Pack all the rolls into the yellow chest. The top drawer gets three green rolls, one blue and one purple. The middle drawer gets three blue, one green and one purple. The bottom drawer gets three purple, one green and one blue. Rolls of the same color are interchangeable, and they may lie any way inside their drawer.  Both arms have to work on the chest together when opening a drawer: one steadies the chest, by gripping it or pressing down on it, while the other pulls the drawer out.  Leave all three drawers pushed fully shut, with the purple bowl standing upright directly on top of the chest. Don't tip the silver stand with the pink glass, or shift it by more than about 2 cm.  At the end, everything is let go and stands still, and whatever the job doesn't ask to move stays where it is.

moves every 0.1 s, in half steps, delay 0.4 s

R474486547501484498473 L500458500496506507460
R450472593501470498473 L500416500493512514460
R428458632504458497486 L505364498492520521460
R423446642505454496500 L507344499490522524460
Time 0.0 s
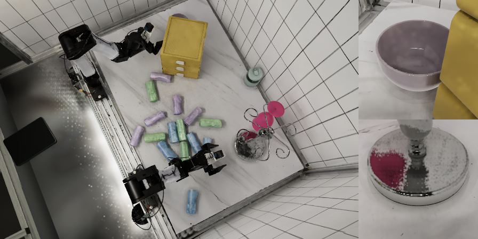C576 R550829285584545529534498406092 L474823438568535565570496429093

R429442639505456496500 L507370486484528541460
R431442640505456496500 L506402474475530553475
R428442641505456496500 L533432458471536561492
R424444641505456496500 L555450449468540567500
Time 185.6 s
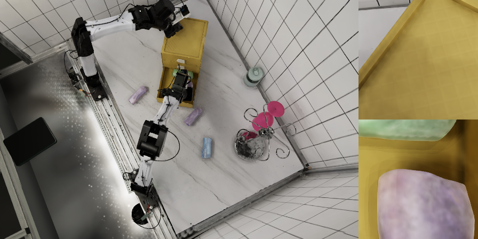C576 R511841367532588535595472484032 L503791428564572527539501408000

L493518496498500508500
L493518496498500508500
L493518496499500506500
R500496500500500500517 L493518496498500508500
R500498500500500500517 L493518496498500508500
R500496500500500500513 L493516496499500506500
L493518496498500508500
L493518496498500508500
L493518496499500506500
R490446506508500497500 L493518496498500508500
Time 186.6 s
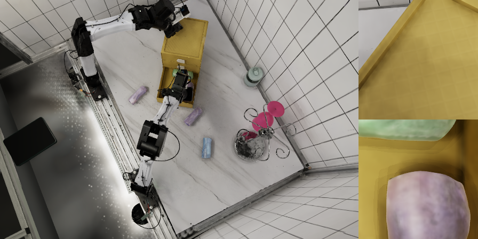C576 R511841367532588535595472484047 L503791428564572527539501408000

R479394510515500497500 L493518496498500508500
R474346511525500495500 L493518496498500508500
R472308515532500494500 L493518496499500506500
R490348468522498500500 L493518496498500508500
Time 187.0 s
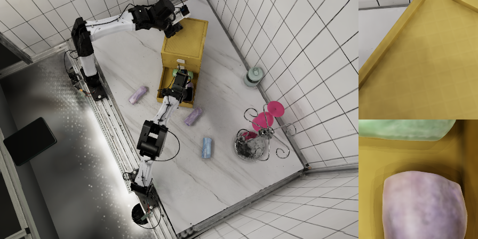C576 R511841367532588535595472484047 L503791428564572527539501408000

R509412412504496509500 L493518496498500508500
R523480363486494518523 L493518496498500508500
R535520338476494521523 L493518496498500508500
R533526339476490521512 L494518495499500506500
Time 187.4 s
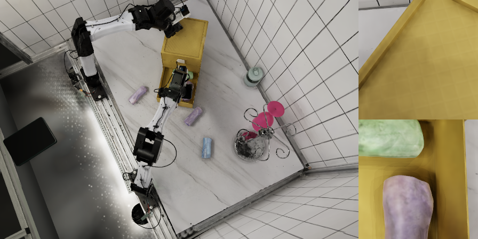C576 R509819367535582545594471480047 L503791428564572527539501408000

R522516347480486521500 L493518496498500508500
R516506353489484521500 L493518496498500508500
R516504355496482521500 L493518496499500506500
R516506355502482521500 L493518496499500506500
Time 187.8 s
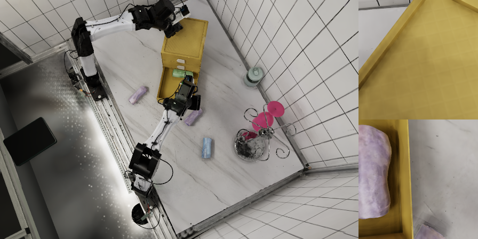C576 R516816347531587538595475480069 L503791428564572527539501408000

R514508359507482522500 L493518496498500508500
R514508363511482522500 L493518496498500508500
R512508367513480522500 L493518496498500508500
R509526390516478522500 L493518496498500508500
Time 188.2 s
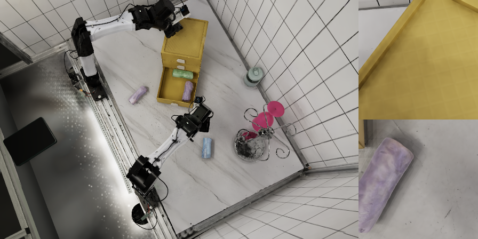C576 R524818321523592532597482481069 L503791428564572527539501408000

R506542413514478521500 L493518496498500508500
R493550465513478518500 L493518496498500508500
R483554503510480516500 L493518496498500508500
R477538519510484512500 L493518496499500506500
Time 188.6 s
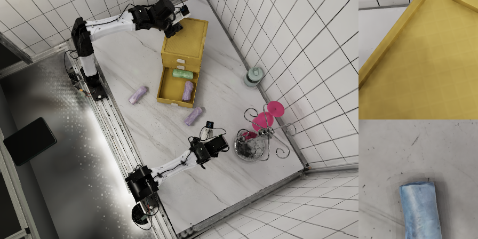C576 R533819295516593534597491480069 L503791428564572527539501408000

R479520523509488509500 L493518496499500506500
R483510520508492506500 L494518495498500508500
R481510520507494508500 L493518496498500508500
R482510518507494508500 L493518496499500506500
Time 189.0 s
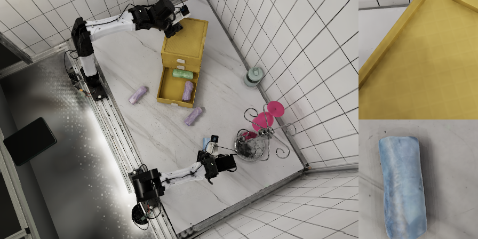C576 R535825285509593537599497485069 L503791428564572527539501408000

R480510517507494508500 L493518496498500508500
R482510513505496507500 L493518496498500508500
R487510509504498506500 L493518496498500508500
R494506504 L493518496499500506500
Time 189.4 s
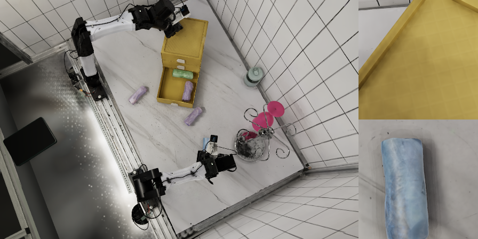C576 R536825286509592538599496486069 L503791428564572527539501408000

R499502502 L493518496498500508500
L493518496498500508500
L493518496498500508500
L493518496499500506500
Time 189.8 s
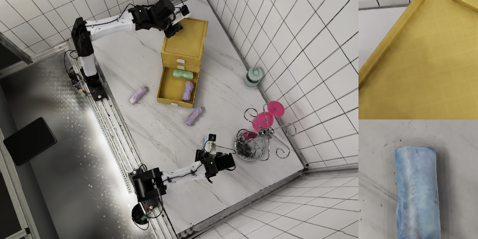C576 R534826288505591541599499488069 L503791428564572527539501408000

R502528510498498499500 L493518496498500508500
R503556520 L493518496498500508500
R502574526 L493518496498500508500
R509578531 L493518496498500508500
R519574532500502496500 L493518496498500508500
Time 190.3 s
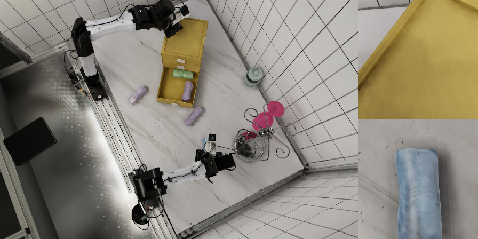C576 R533827288505591541599500488069 L503791428564572527539501408000

R523548525500504491500 L494518495498500508500
R521538515500506491500 L493518496499500506500
R519528512500506491500 L493518496498500508500
R519526507499506493460 L493518496498500508500
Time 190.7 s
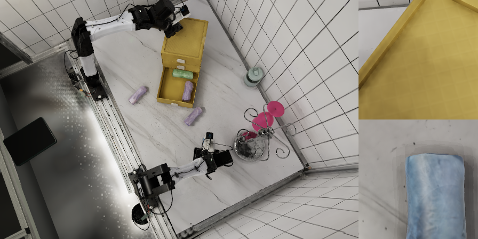C576 R531839292501591541600503492069 L503791428564572527539501408000

R514528503497504496460 L494518495498500508500
R512518499497504496463 L493518496499500506500
R505514496496504500482 L493518496498500508500
R493480496495504502484 L493518496498500508500
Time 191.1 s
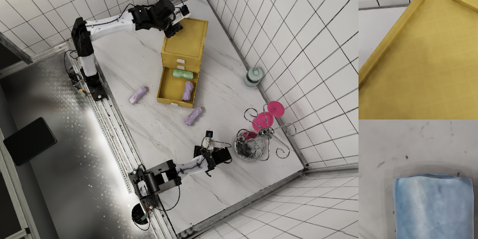C576 R533846296503591542600501491051 L503791428564572527539501408000

R482446500495504502484 L493518496499500506500
R476412503496504500484 L493518496498500508500
R475380505496504498490 L493518496498500508500
R492396503499504493490 L493518496498500508500
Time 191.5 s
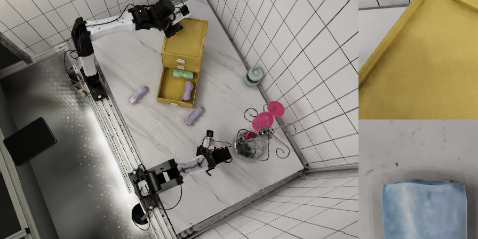C576 R534847296504590543600500491031 L503791428564572527539501408000

R501432498496506494490 L493518496498500508500
R498472490494506499490 L493518496499500506500
R500486491494506499490 L493518496499500506500
R505484494497504496490 L493518496498500508500
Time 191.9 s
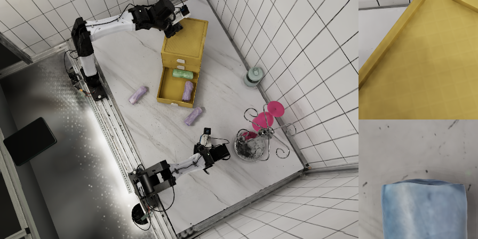C576 R530837298502591542600501492031 L503791428564572527539501408000

R509482496498504495490 L493518496498500508500
R510482498498504495490 L493518496498500508500
R512482499498502495490 L493518496498500508500
R511484501 L493518496499500506500
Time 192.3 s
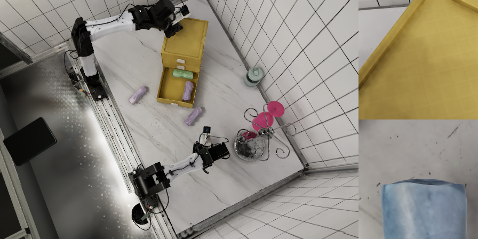C576 R528833297502591541600502491031 L503791428564572527539501408000

R504490502 L493518496498500508500
L493518496498500508500
L493518496498500508500
L493518496499500506500
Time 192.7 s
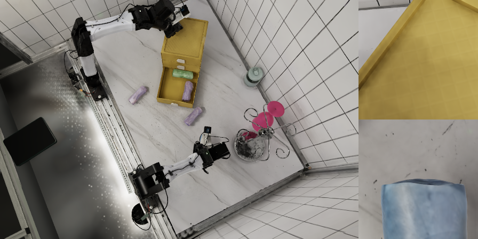C576 R529832297504592540599501490031 L503791428564572527539501408000

L493518496499500506500
L493518496498500508500
R473492549504502505490 L493518496498500508500
R447480599507502508490 L493518496498500508500
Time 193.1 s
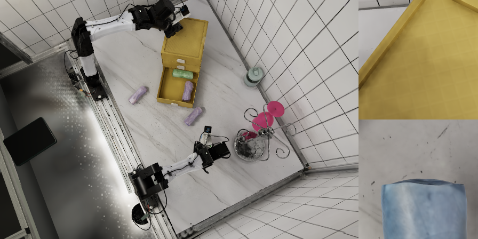C576 R530831297505591540599499490031 L503791428564572527539501408000

R427470638512504511490 L493518496498500508500
R430460651514510512490 L493518496499500506500
R441456650515516510490 L493518496499500506500
R445456652514520512490 L493518496498500508500
R443470651512520513490 L493518496498500508500
R441484650508518515490 L493518496498500508500
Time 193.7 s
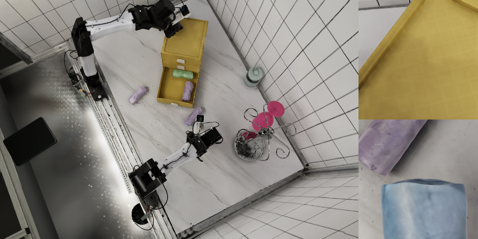C576 R519829312498591542600505494031 L503791428564572527539501408000

R441490650507518517490 L493518496499500506500
R442488652509518518490 L493518496498500508500
R443492655510518521490 L493518496498500508500
R440498656511516526490 L493518496499500506500
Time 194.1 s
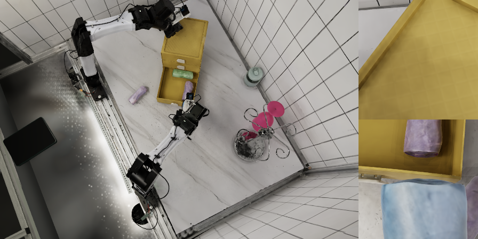C576 R506820337496587549599509493031 L503791428564572527539501408000

R452548612499514524490 L493518496498500508500
R463594569487512520490 L493518496498500508500
R474632525478510516490 L493518496498500508500
R482646509477508511490 L493518496498500508500
